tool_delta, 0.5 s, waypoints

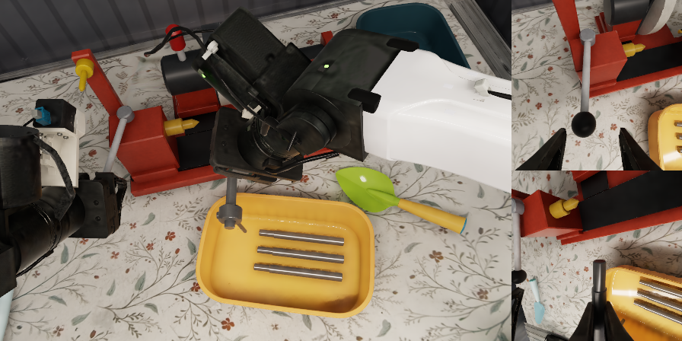R -62 446 252, -44 87 24, 89 45 -1, 12. L -238 451 228, 5 74 67, 100 -1 -6, 54. Camera 625, -7 88 47, 100 8 0

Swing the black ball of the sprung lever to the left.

R486516495482478450488 L491493530503495499501
